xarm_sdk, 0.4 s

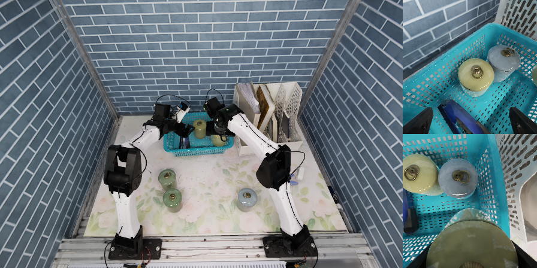R 465 -55 166, 44 -4 -90, -6 -100 1, 82. L 535 113 152, 58 -57 -58, -69 -72 3, 89. Camera -125 29 883, 63 1 -78, -1 -100 -2
right.set_servo_cartesian([464.7, -55.1, 166.0, 179.5, -26.2, -3.4])
right.set_gripper_position(775)
left.set_servo_cartesian([535.3, 113.0, 152.0, 177.3, -54.2, -41.4])
left.set_gripper_position(842)

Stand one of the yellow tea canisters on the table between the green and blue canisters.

right.set_servo_cartesian([438.6, -60.6, 229.1, 179.4, -31.4, -1.5])
right.set_gripper_position(625)
left.set_servo_cartesian([568.0, 62.1, 144.3, 177.8, -58.1, -55.8])
left.set_gripper_position(850)
